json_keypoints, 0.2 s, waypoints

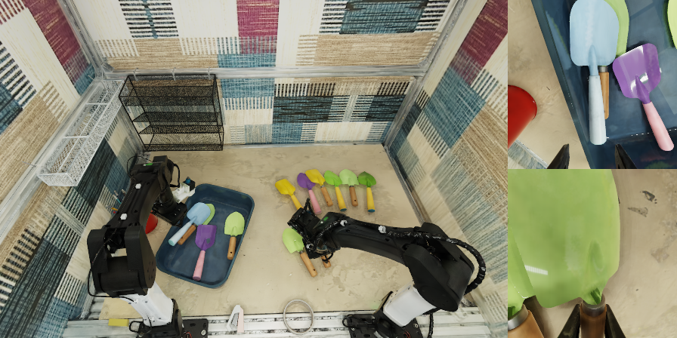R 232 -160 36, 27 -21 -94, 18 -95 27, 22. L 300 322 124, -1 0 -100, -53 -85 1, 43. Camera -116 64 876, 64 -1 -77, -3 -100 -1
{"right": {"points": [200.2, -134.7, 148.5, 228.5, -140.5, 30.2, 236.1, -180.3, 41.4]}, "left": {"points": [301.4, 322.3, 244.2, 283.1, 295.7, 124.4, 316.7, 349.3, 124.0]}}

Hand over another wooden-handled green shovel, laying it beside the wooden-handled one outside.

{"right": {"points": [197.5, -137.2, 148.1, 226.5, -156.6, 32.8, 230.2, -175.3, 38.6]}, "left": {"points": [303.4, 321.6, 243.4, 284.5, 294.6, 123.7, 318.4, 348.7, 123.2]}}
